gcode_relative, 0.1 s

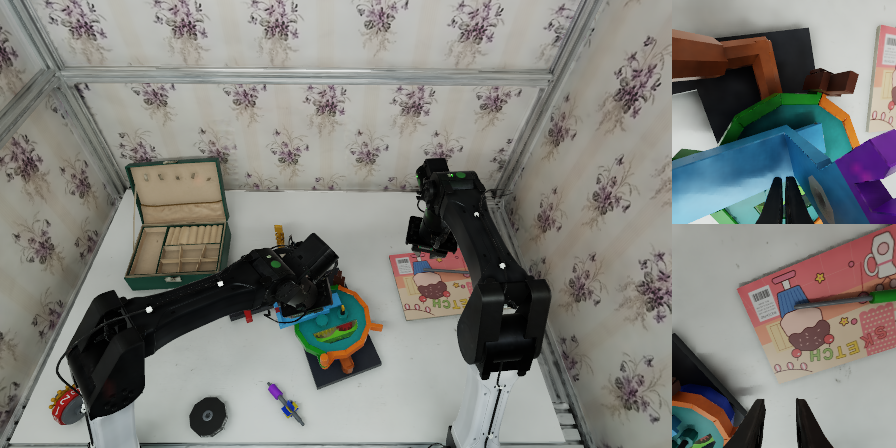R 402 -273 164, 16 -3 -99, -24 -97 -1, 22. L 304 -35 115, 31 -26 -91, 13 -94 32, 1. Camera -113 -62 867, 65 -1 -76, 0 -100 2

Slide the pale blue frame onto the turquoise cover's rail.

T1 G91 G1 X0.0 Y0.0 Z0.0 A0.0 B0.0 C0.0 S22.4
T2 G91 G1 X0.8 Y-2.5 Z-0.2 A0.0 B0.0 C0.0 S1.7
